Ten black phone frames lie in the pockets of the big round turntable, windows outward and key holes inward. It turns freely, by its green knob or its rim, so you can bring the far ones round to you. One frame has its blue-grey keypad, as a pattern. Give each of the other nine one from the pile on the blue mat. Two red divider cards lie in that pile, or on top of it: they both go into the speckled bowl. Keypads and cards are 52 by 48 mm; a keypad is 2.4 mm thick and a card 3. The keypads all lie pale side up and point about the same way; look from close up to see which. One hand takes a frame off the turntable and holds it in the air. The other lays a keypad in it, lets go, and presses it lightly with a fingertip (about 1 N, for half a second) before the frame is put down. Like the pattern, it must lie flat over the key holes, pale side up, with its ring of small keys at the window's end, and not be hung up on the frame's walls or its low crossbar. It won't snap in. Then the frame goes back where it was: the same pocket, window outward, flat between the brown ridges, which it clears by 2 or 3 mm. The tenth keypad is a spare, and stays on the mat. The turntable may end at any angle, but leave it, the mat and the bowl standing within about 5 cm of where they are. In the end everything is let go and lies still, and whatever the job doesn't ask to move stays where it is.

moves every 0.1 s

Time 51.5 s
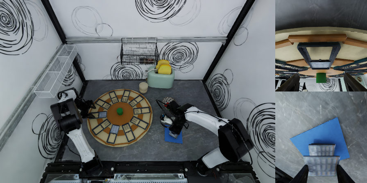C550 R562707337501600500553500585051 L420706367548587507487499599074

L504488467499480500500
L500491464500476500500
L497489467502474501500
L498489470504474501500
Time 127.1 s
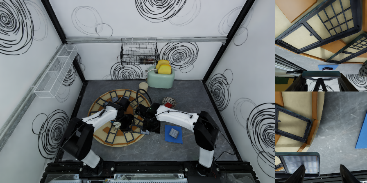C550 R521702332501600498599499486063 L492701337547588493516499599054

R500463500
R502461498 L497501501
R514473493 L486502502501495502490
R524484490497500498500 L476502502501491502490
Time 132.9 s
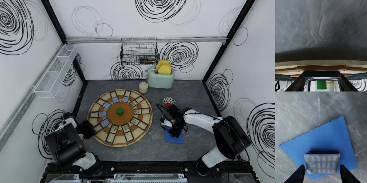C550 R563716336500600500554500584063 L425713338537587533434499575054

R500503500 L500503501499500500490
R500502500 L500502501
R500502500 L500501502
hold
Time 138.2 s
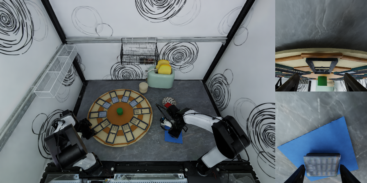C550 R563717336500600500554500584063 L425708337537588529434502576074

L501496502503498500500
L500494504503499500500
L500494503503500500500
L501494502
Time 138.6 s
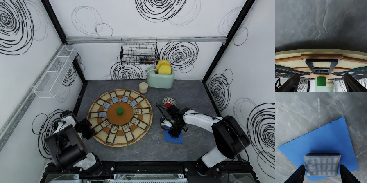C550 R563717336500600500554500584063 L425709337536588530434502575074

L501494502
L501494502
L501496501
L501498501
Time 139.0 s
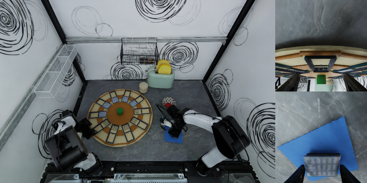C550 R563717336500600500554500584063 L425707338536588532434500575074

hold
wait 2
L500505499
R500499500 L501509499
L501510499
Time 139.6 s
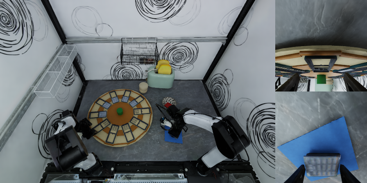C550 R563717336500600500554500584063 L425708338536587532434500575074

L501512499
L500512500
L500514500500499500500
L500515500
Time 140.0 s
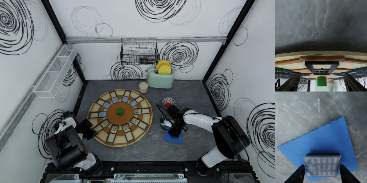C550 R563717336500600500554500584063 L426710338536587533434499575074

L500515500
L499512501
L499509501
L499507501
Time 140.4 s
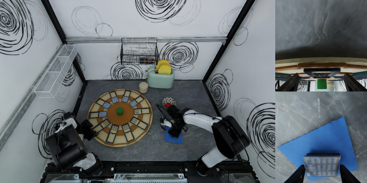C550 R563717336500600500554500584063 L426712338536587533434499575074

L500506500
L500506499
L501505499
L500503500
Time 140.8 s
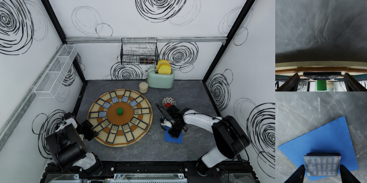C550 R563717336501600500554500584063 L426713338536587533433500575074

hold
hold
R500499501500500500483 L500500499499500500470
R500499501500500500483 L500500499499500500470
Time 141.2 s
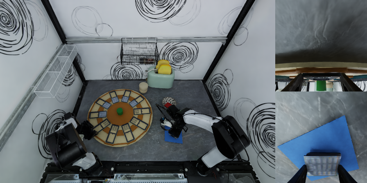C550 R563717336501600500554500584053 L426714338536587533433499574057

R500499501500500500490 L500500499499500500483
R500499501500500500495 L500500499499500500492
R500500502500500500495 L500500499500500500492
R499500502500500501495 L500500499500500500492
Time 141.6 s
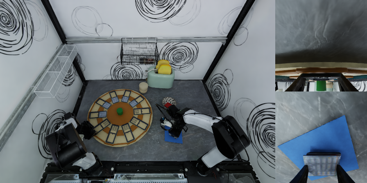C550 R563717336501600500554500584051 L426714338536587533433500574053

R499500501500500501505
hold
R499498500 L501494499
R499496500 L500488499
R499490500 L502477499
R499485500 L502466501
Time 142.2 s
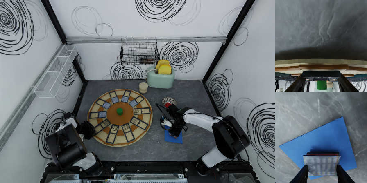C550 R563715336501600499554500584051 L426711337537587532433501574053

R500480499 L515465502501506501490
R500477498 L528470501500512501490
R501482497 L542482498499517500490
R501489497 L545489496499517500490
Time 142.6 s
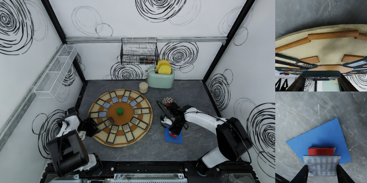C550 R562710337500600500554500584051 L433704338539587529441500581053

R502495496 L538492498500514501490
R501497497 L538494498500514501490
R500497499 L540496498500514501490
R500497499 L538498497500514501490
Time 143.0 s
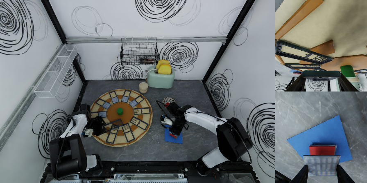C550 R563710336501600499554500584051 L447702338544587520457501590053

R500497500 L538497498501514501490
R500498500 L538497500502514501490
L536497502502513501490
L537497504503513501490
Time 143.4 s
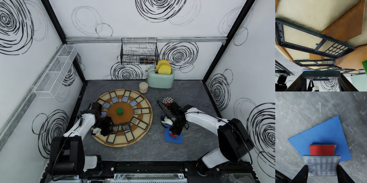C550 R563709336500600500554500584051 L462703335548587509476503597053

L538496507503513501490
L536495510504513501490
L538493512505513501490
L538493511505513501490
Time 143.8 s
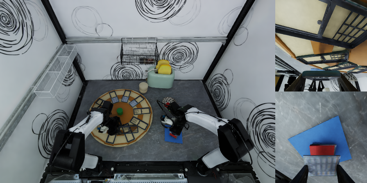C550 R563709336500600499554500584051 L474703334548588500493503600053

L537494510505513500490
L525494510504508500490
L521495510504506500490
L520494509504506500490
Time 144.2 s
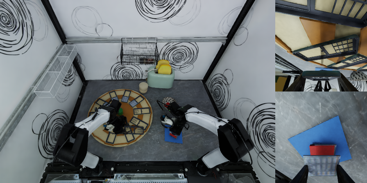C550 R563709336500600499554500584051 L483702335547588496503503600053

L522494508504507500490
L519495509504506499490
L516495509504505499490
L514495508504504499490
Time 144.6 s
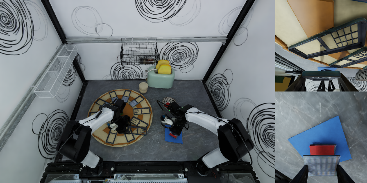C550 R563709336500600499554500584051 L487702335547588493509503599054

L514495508504505499490
L514494508504505499490
L514495508504505499490
L512495507504504499490
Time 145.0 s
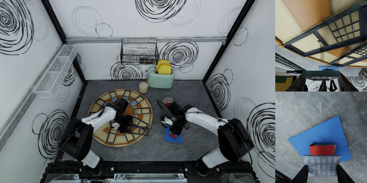C550 R563709336500600499554500584051 L490702335547588491513503599054

L509495506504503499490
L506495507504502499490
L505495507504502499490
L505495507504502499490
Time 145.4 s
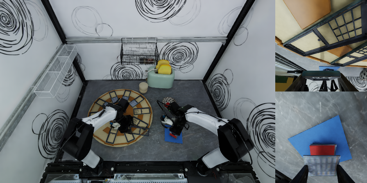C550 R563709336500600499554501584051 L491702335547588491514503599054

L505495507504501499490
L505496506503501499490
L503498504
L501499503
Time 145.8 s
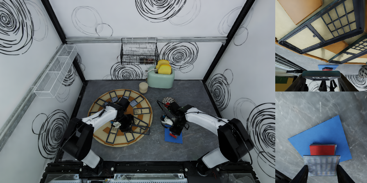C550 R563709336500600499554501584051 L492701337547588493515500599054

hold
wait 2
R491493500
R481486499
R469479499500504500500
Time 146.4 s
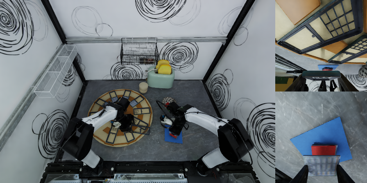C550 R560707336500600500553500585051 L492701337547588493515500599054

R461474499500508500500
R471482498499509499500
R480490496497516497500
R486495494496522497500
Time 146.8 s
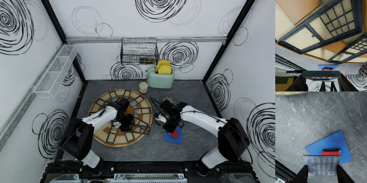C550 R551701336498600502559500580051 L492701337547588493515500599054

R482496495497526497500
R479495496498529498500
R478495497499530498500
R479495498499531498500
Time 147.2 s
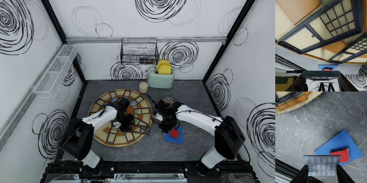C550 R545700335499600500577501564051 L492701337547588493515500599054

R479495498499531498500
R479495498499531498500
R479495498499531498500
R479495498499531498500
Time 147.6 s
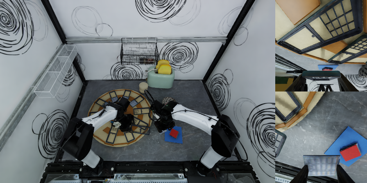C550 R539698334499600500591501540051 L492701337547588493515500599054

R478496497499532498500
R478496497499532498500
R478496497499531498500
R479497498499531498500
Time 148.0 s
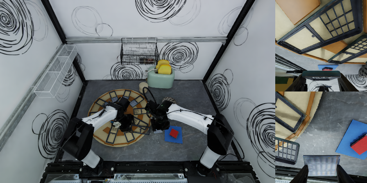C550 R532697333498600500599502513051 L492701337547588493515500599054

R477498498499530498500
R476499498499530497500
R473501500499522497500
R474502501499514497500
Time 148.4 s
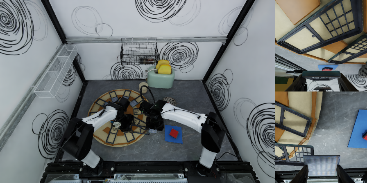C550 R524696333498600499599502490051 L492701337547588493515500599054

R478503502500508497500
R482503501500505497500
R486503500500503497500
R488503500500502497500
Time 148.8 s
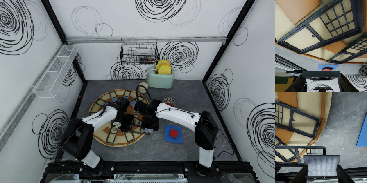C550 R518696334497600499599502486051 L492701337547588493515500599054

R489504500500502497500
R489504500500501497500
R489504501500501497500
R489504501500501497500
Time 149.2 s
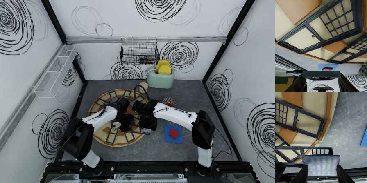C550 R515696334497600499599502485051 L492701337547588493515500599054

R493503500500501497500
R496503499500501497500
R498503498500501497500
R498503499500501497500
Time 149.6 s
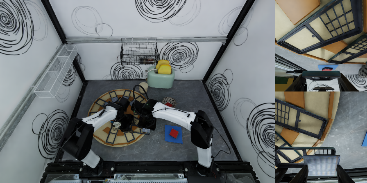C550 R514696334498600499599502484051 L492701337547588493515500599054

R497503499500500497500
R498503499
R500502500
R502501501
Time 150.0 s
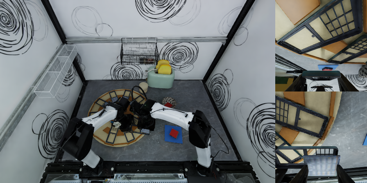C550 R513697334499600498599500485051 L492701337547588493515500599054

R502500502
R501500502
hold
hold
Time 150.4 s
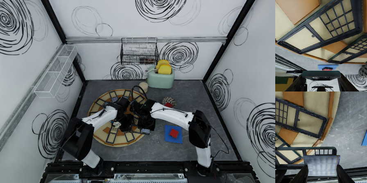C550 R514697334500600499599500484051 L492701337547588493515500599054

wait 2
R499502500
R499504499
R499506499
R498507499
R498509499
R498511498500499500500
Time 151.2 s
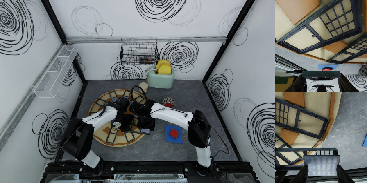C550 R513698334500600499599500485051 L492701337547588493515500599054

R499510497
R500509497
R501507498
R501507498
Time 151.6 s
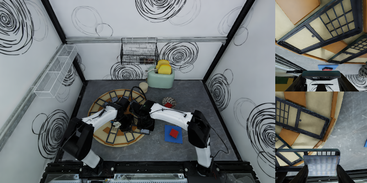C550 R513699334500600500599500485051 L492701337547588493515500599054

R502507498
R501506498
R500503499
hold
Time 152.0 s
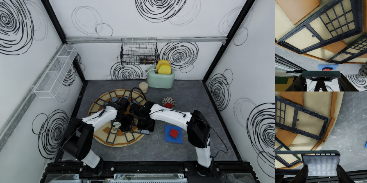C550 R513700334500600499599500485051 L492701337547588493515500599054

hold
hold
hold
R501500499500499500514
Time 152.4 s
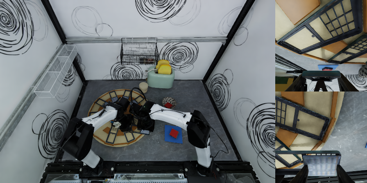C550 R513700334500600499599500485053 L492701337547588493515500599054

R501500499500500500512
R501499500500500500508
R500498500
R499498501
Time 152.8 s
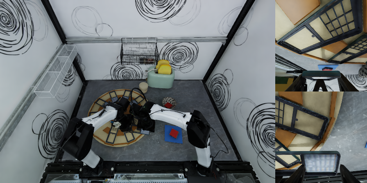C550 R513701333501600499599499485063 L492701337547588493515500599054

R499498501
R499490501
R499482501
R499481501
R499483501
R510490498
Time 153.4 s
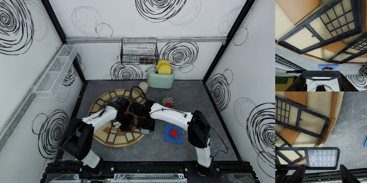C550 R513698334500600499599500485063 L492701337547588493515500599054

R519493496
R525495496
R524494497
R517493502502499503500
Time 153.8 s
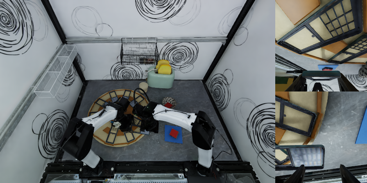C550 R520699331503600497599496485063 L492701337547588493515500599054

R508497504502499504500
R502500504502499503500
R500500504502500503500
R500500504502500503500
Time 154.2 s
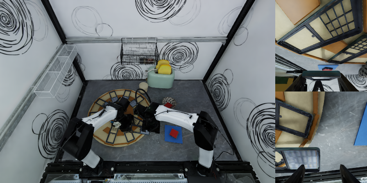C550 R521700331502600498599497486063 L492701337547588493515500599054

R500501504501500503500
R501501504
R500501504
R501502503
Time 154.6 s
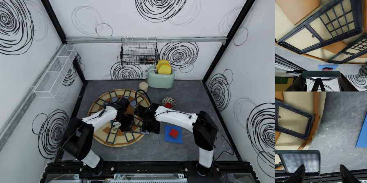C550 R521702331502600498599498486063 L492701337547588493515500599054

R501500503
R501499503
R502498502 L502498499
R502498502 L502498499
R502498502 L501498499
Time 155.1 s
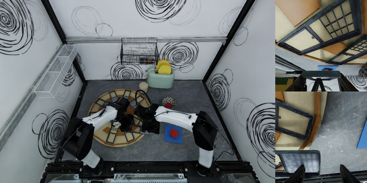C550 R520703331501600499599499487063 L492701337547588493515500599054

R502498502 L501498500
R502497502 L501498500
R502497502 L502498499
R502498502 L502499499
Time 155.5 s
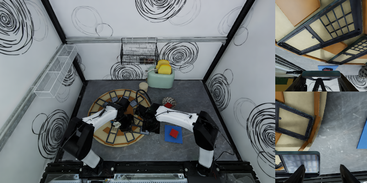C550 R521702332500600498599500486063 L492701337547588493515500599054

R501498501
hold
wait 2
R500485500
R500471500
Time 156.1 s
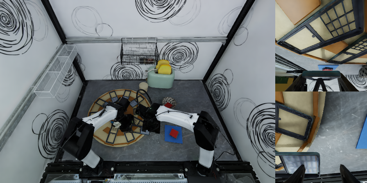C550 R521701332500600498599499486063 L492701337548587492515501599054

R500463500
R500459500 L498500501
R511471497 L488501502502496502490
R522484494 L477501502502492502490
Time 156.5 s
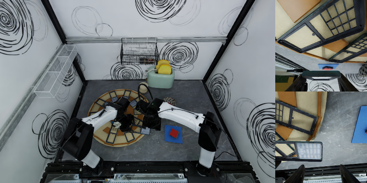C550 R521691333498600500599502486063 L492700337549587493515500599054

R532493493 L464503502502487502490
R538498492 L453506502501483502490
R536500493 L454507502500483503490
R528502496500493499500 L454507502500483503490
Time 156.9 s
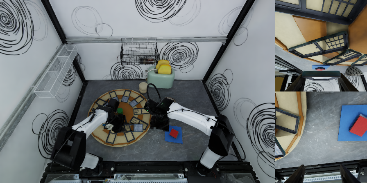C550 R533690331500600499599500485063 L479700338550587503497498600054

R521504498500488500500 L454507501500484503490
R515505500500485500500 L454508499499484503490
R513507503501482500500 L454508497499485502490
R511507504501480501500 L454508496499485502490
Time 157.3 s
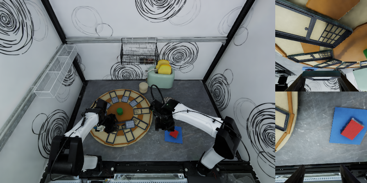C550 R540692330501600498600499497063 L465700339548587515477496597054

R510508504501480501500 L456508495498486502490
R510508505501479501500 L457507494498486502490
R510509505501478501500 L457507494498486501490
R510509505501479501500 L458508493498487501490
